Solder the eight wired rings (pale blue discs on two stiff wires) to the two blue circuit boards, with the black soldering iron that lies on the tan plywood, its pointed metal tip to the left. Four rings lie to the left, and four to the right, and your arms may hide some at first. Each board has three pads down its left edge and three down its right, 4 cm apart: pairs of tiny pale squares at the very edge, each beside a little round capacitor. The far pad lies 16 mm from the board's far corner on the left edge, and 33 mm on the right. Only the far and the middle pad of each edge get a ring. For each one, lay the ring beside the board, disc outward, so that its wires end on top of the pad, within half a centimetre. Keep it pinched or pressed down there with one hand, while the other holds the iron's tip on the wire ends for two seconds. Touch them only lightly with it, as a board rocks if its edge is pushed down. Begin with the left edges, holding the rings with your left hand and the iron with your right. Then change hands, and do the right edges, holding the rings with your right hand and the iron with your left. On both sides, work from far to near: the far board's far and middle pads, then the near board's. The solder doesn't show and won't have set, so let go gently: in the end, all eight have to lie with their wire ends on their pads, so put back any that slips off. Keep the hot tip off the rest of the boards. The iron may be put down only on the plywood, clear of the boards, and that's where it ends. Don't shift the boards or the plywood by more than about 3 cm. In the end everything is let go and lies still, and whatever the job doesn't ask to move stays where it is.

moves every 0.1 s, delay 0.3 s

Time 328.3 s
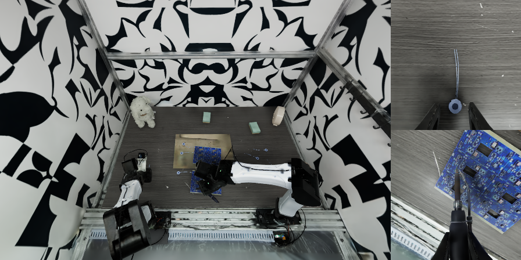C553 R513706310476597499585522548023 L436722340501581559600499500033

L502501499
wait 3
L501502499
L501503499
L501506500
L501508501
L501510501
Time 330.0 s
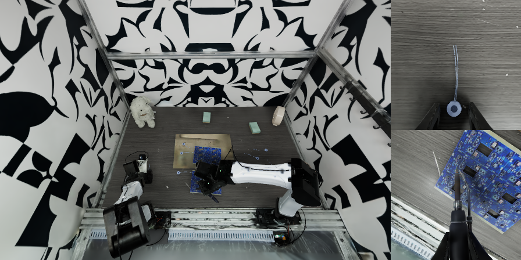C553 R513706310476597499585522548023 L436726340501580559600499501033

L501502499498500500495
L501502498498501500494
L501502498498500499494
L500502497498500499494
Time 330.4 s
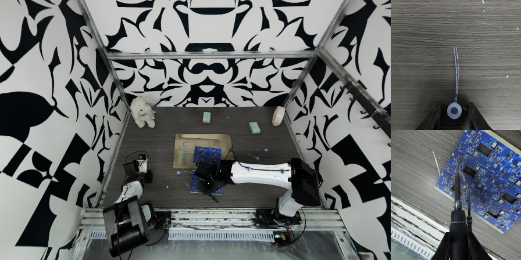C553 R513706310476597499585522548023 L436726340500580560600499501030

L501502497498500499494
L501502497498501499494
L501502497498501499494
L502502497498501499494
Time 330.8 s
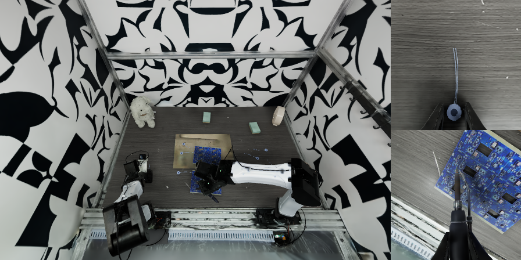C553 R513706310476597499585522548023 L436726341500580560600499501023

L502502497499500499494
L502502497499500500494
L502502497499500500495
L502502497499500500495
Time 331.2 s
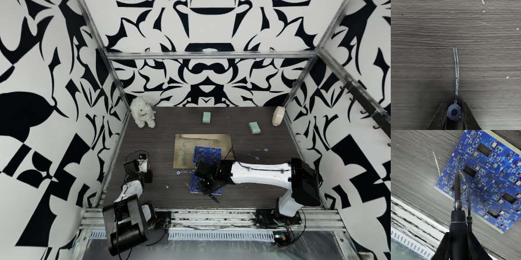C553 R513706310476597499585522548023 L436726341500580560600499501016

L501497497499500500507
L501492497
L500481499
L499470502
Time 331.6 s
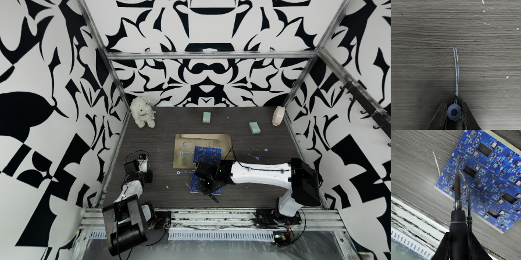C553 R513706310476597499585522548023 L436726340501580559600499501016

L497471507
L496477510505500502500
L496487509504500502500
L496489510505500502500
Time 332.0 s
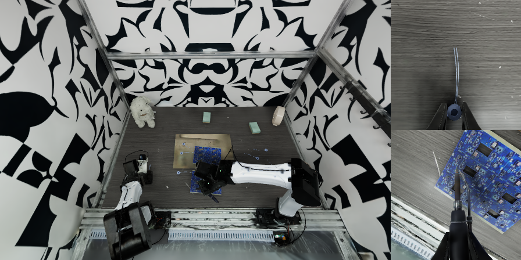C553 R513706310476597499585522548023 L437723337502583556600497501016

L495487513506500503500
L494486515507500503500
L496486515507503503500
L499488513507505503500
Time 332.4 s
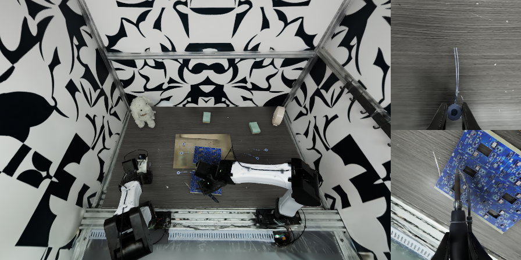C553 R513706310476597499585522548023 L438721336503585553600496501016

L508491508506512502500
L516494503505518501500
L523494501505524500500
L528495498504528500500
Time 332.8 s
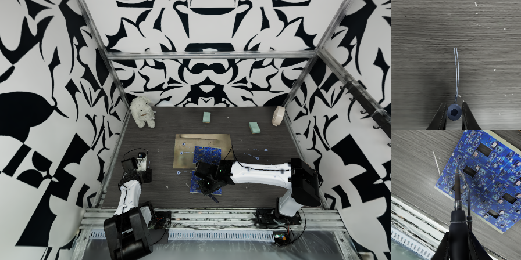C553 R513706310476597499585522548023 L437719338503583556600498499016

L531497495502530499500
L533496494502531499500
L533496495503532499500
L534497494502532498500
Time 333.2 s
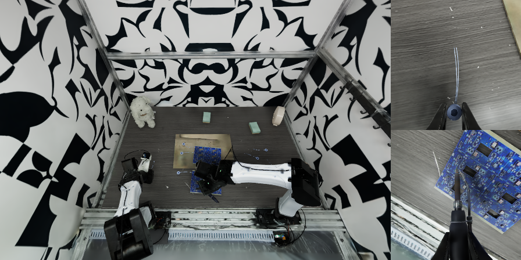C553 R513706310476597499585522548023 L443719338515581556597499475016

L534498492502532498500
L534497492502532498500
L534496492502532497500
L533497491501531497500
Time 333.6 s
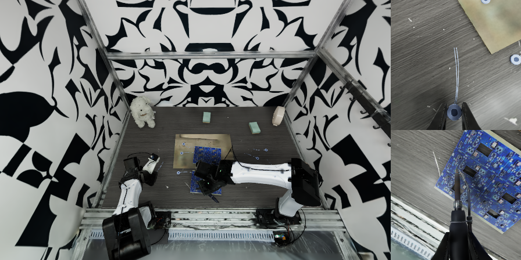C553 R513706310476597499585522548023 L450718337529581552587500452016

L533497491501531497500
L533497490501531497500
L533497489501531496500
L532497488501530496500
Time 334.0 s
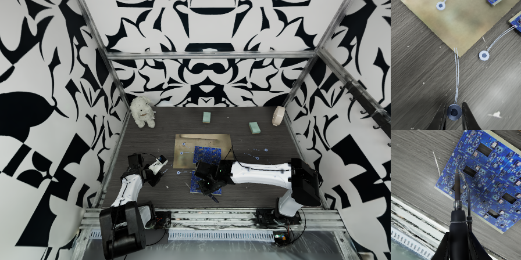C553 R513706310476597499585522548023 L458717336543580541569500428016

L531497488501530495500
L531497487500530495500
L531497487499530495500
L531497486499529495500
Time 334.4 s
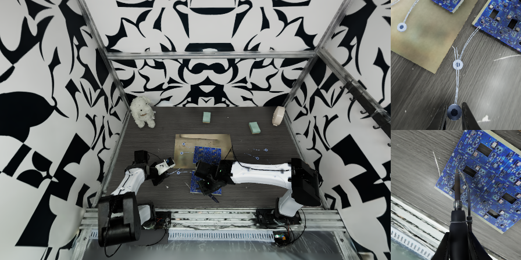C553 R513706310476597499585522548023 L467717334554580528545501410016

L527499487499525495500
L522501487498520496500
L515505488498513496500
L510507490497508496500
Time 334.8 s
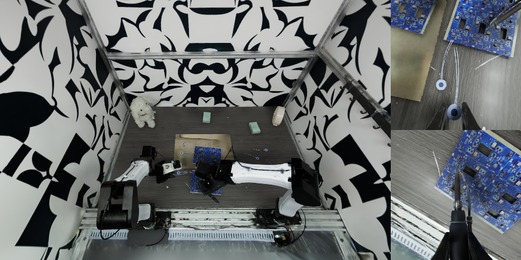C553 R513706310476597499585522548023 L475717334560579512516502401016

L506508491497505496500
L505510492497503496500
L505508493498502496500
L505509492498501496500
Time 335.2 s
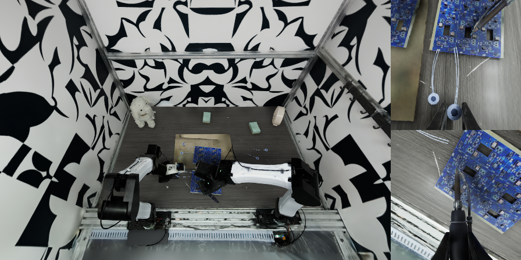C553 R513706310476597499585522548023 L478718332561579503504502400016

L505510490497501496500
L505510490496501496500
L505508490496501496500
L505507490496501496500
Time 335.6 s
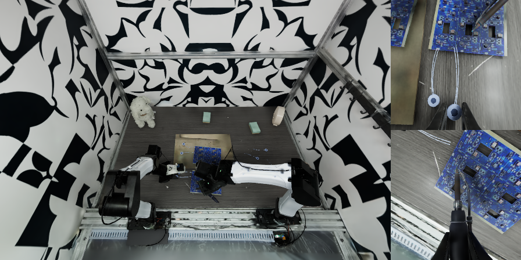C553 R513706310476597499585522548023 L478720333562579504502503400016

L505506489496501496500
L505505489496501496500
L505504488496501496500
L505503488496501496500
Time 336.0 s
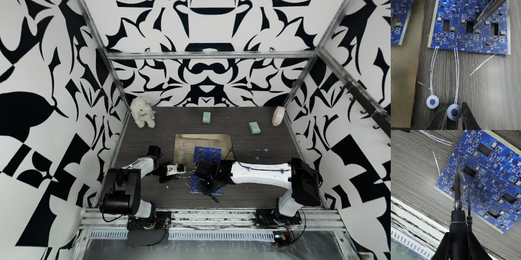C553 R513706310476597499585522548023 L479722333562579504502503400016

L505503488496501496500
L504503489496501496500
L504503490496501497500
L503501494497501498500
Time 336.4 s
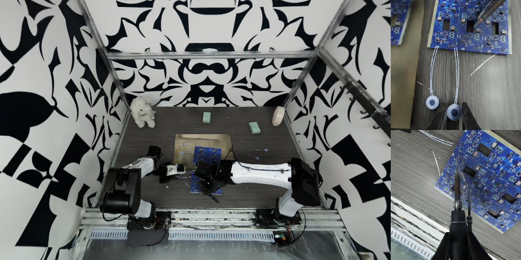C553 R513706310476597499585522548023 L479722333562578504502503400016

L502500496
hold
hold
hold
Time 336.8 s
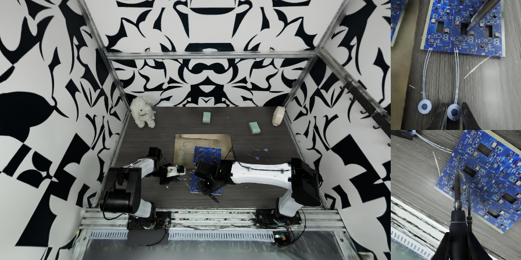C553 R513706310476597499585522548023 L480723331564577502502501400016

hold
hold
hold
hold
hold
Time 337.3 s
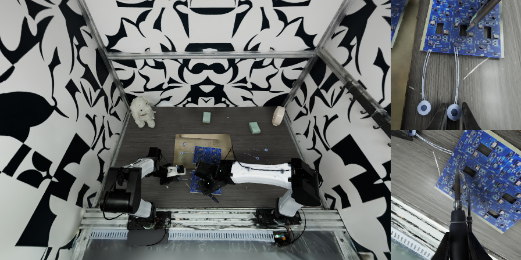C553 R513706310476597499585522548023 L480723331565576501501500400016

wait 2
R498500501
R496500503
R492500507 L499502501
R488500509 L500502501
R489500508 L500502501
R491501508 L500503501
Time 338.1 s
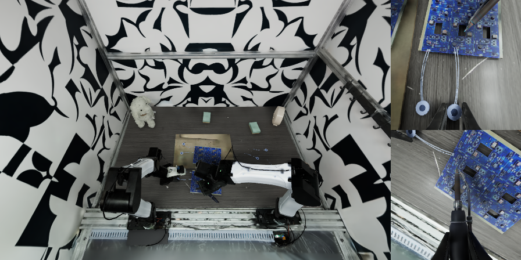C553 R513706310476597499585522548023 L480723331565576501501500400016

R493502508 L499504501
R493504506 L499506502
R495507504 L499506503
R497509502 L499504504
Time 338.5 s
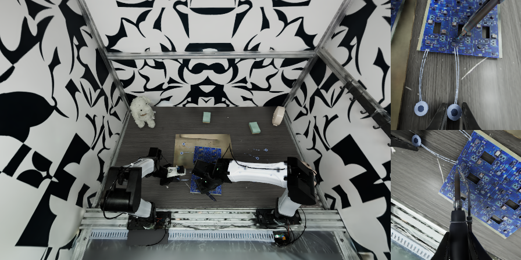C553 R510706312475597500585522547023 L480723330565576500501499400016

R497510502 L499503504
R497509502 L499502504
R498510501 L500502504
R500511501 L500501504
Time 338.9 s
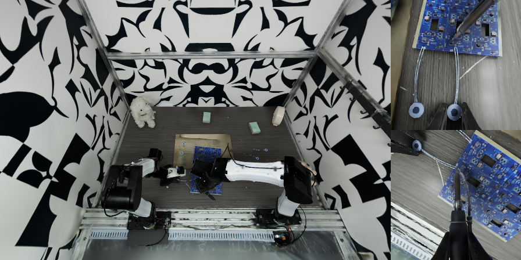C553 R509707313476597500585521547023 L480724330564576499501498400016

R501511500 L499501504
R501510500 L499501503
R501509501 L499501502
R501509501
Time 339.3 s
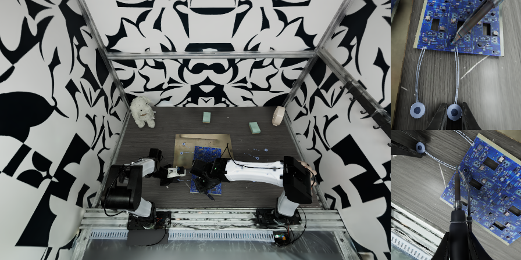C553 R508707313475597500585522548023 L480725330565576500501499400016

R501509500
R501507500
R500504500
hold
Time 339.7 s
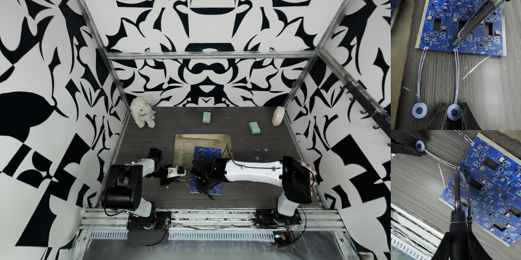C553 R508708313475597500585522548023 L480725331565576501501500400016

hold
hold
hold
hold
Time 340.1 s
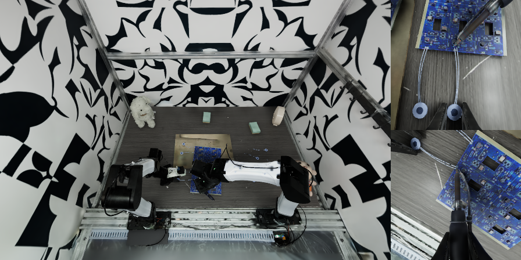C553 R509710314476597500585521548023 L480725331565576501501500400016

R500501499
R500501499
R500503498
R500505497
R500506496
R500505496
R499503497
R500502498
R500502498
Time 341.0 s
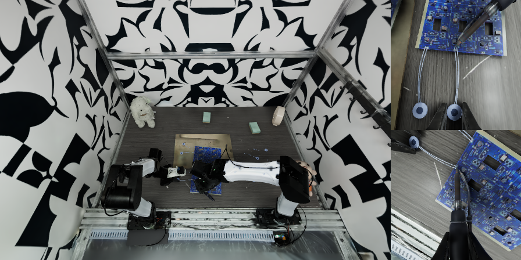C553 R509711313476597499585522548023 L480725331564577501501500400016

R500501498
R500501498
R500501498
R501501498
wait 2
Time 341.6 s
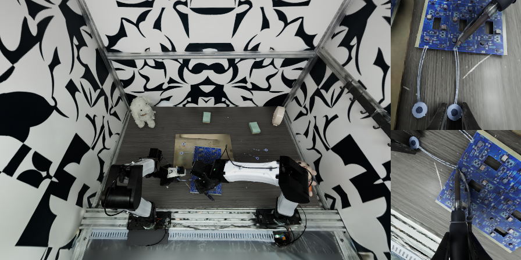C553 R508711313475597499585522548023 L480725331564577501501500400016

hold
hold
hold
hold
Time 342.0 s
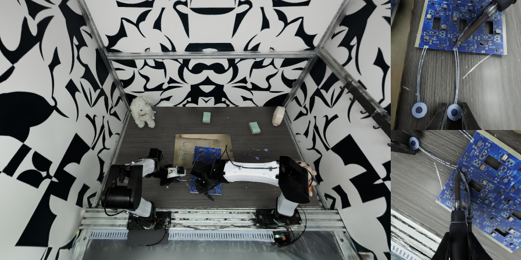C553 R508711313475597500585522547023 L480725331564577501501500400016

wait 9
R501500500
hold
hold
hold
hold
hold
hold
hold
R500499500
hold
hold
hold
hold
hold
hold
R500495501
R500490501
R500480500
R500470501
R498472501
R493475503502500504490
R491478504502500506490
